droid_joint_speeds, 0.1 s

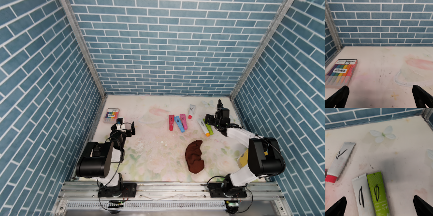R joints 3 90 48 0 8 11, 424 -297 111, 75 -9 -66, -16 -99 -5, 93. L joints 1 88 11 67 2 -1, 364 301 127, 99 -3 -16, -2 -100 2, 93. Camera -143 85 893, 64 -2 -77, 0 -100 3

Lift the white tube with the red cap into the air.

[0.28, 0.57, 0.93, -0.81, 0.13, 0.39, 0.06, 0.00, 0.00, 0.00, 0.00, 0.00, 0.00, 0.00]
